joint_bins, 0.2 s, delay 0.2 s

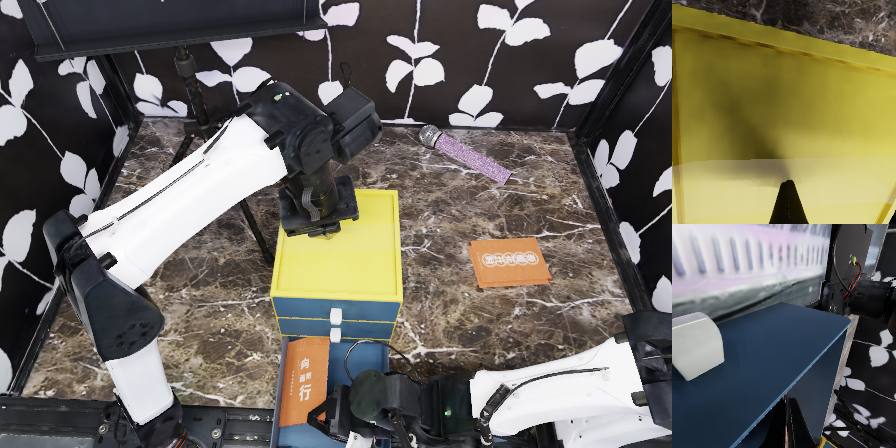R joints 90 83 27 16 2 -92, 20 55 62, 7 77 -64, 1 64 77, 3. L joints -46 102 111 -88 -1 -57, 246 49 237, 13 -14 -98, 17 -97 16, 0. Camera -123 23 777, 58 2 -82, 4 -100 1

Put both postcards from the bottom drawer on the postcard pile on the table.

134 128 130 124 132 133 0 128 128 128 128 128 128 0
